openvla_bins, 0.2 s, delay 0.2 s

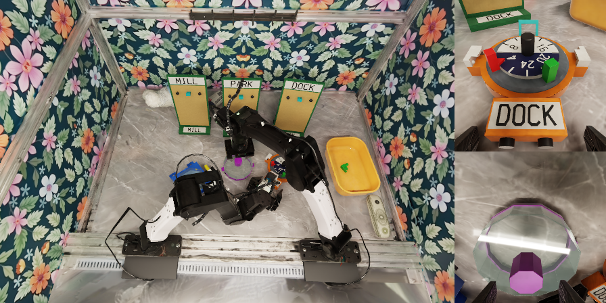R 45 24 1041, 1 52 86, 99 -14 7, 55. L 171 132 1044, 56 -43 71, 79 52 -31, 88. Camera 990, 0 -51 -86

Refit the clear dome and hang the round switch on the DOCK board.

128 129 129 128 128 128 154 129 128 129 128 128 128 243
